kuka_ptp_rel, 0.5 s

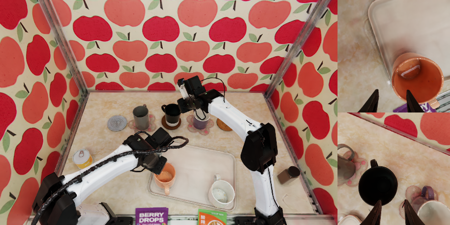R joints 32 125 116 -41 3 3, 496 -6 169, 57 29 -77, 46 -89 1, 35. L joints -45 76 60 -59 -5 -16, 203 118 131, 24 -13 -96, -49 -87 0, 39. Camera -129 82 879, 63 -2 -78, -1 -100 2

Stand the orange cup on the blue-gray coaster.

R: PTP_REL {A1 0.03, A2 -0.19, A3 -0.48, A4 0.49, A5 -0.02, A6 0.14}
R: GRIP(34.7)
L: PTP_REL {A1 0.25, A2 2.76, A3 -8.26, A4 11.56, A5 0.06, A6 0.62}
L: GRIP(39.6)
